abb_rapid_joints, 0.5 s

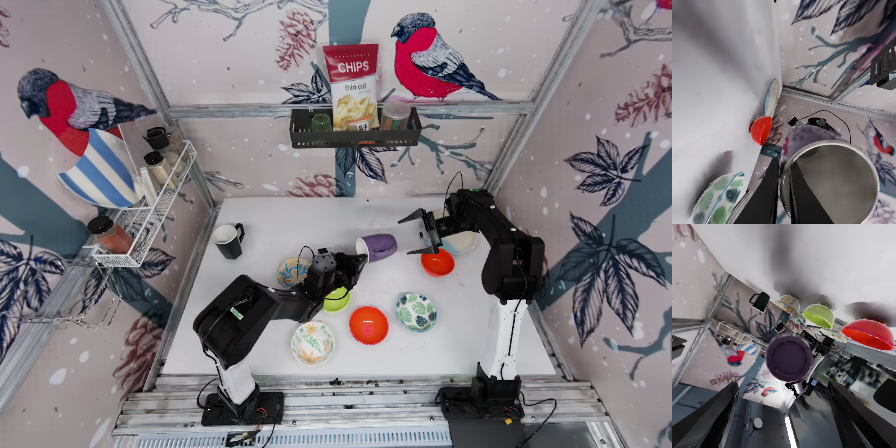R joints 0 127 111 -87 -69 44, 402 -153 197, -7 94 -32, -83 -23 -50, 88. L joints -38 103 42 49 9 -100, 359 -21 148, 65 -73 -21, 29 -2 96, 8. Camera -120 65 881, 65 -1 -76, -2 -100 -1
T_ROB_R: MoveAbsJ [-0.5,127.1,111.5,-87.5,-69.3,43.8], vmax, fine, tool0;
T_ROB_R: g_MoveTo 87.9;
T_ROB_L: MoveAbsJ [-38.2,102.6,41.6,48.9,9.2,-100.2], vmax, fine, tool0;
T_ROB_L: g_MoveTo 8.2;

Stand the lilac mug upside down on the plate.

T_ROB_R: g_MoveTo 88.2;
T_ROB_L: MoveAbsJ [-38.2,102.2,41.8,48.6,9.2,-100.1], vmax, fine, tool0;
T_ROB_L: g_MoveTo 1.2;
